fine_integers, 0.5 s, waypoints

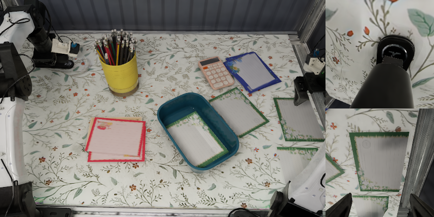R 328 -460 94, -1 0 -100, 0 -100 0, 85. L 569 401 29, 27 11 -96, -96 -6 -28, 30. Camera -129 -41 704, 57 3 -82, 2 -100 -2
32792,-46036,9438,-31382,36,125,8453,56944,40086,2886,-21057,19499,-1822,3047

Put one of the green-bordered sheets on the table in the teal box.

32819,-46048,9446,-31382,36,125,8499,56416,39754,5825,-20979,19394,-2009,2667
